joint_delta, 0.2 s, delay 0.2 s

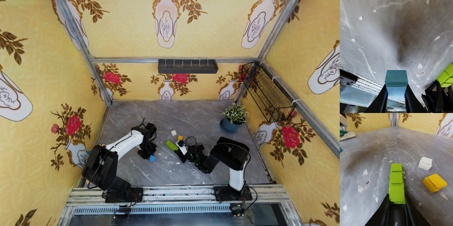R joints 49 112 23 62 0 0, 264 -2 16, 59 68 -44, 75 -66 0, 30. L joints -27 88 55 -61 10 -76, 197 171 66, -13 -13 -98, 76 -65 -1, 31. Camera -133 58 885, 64 -1 -77, -2 -100 0

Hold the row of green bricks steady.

R500500501499500500470 L466588590511504466469
